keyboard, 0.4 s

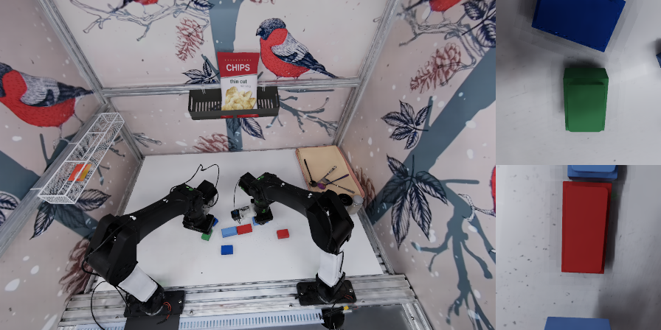R 42 792 393, 0 100 -1, -23 1 97, 31. L -196 790 347, 0 100 -3, 96 -1 -30, 56. Camera 871, -1 75 66, 100 2 0

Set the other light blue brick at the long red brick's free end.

R> f33 x11 L> f38 s1 x1
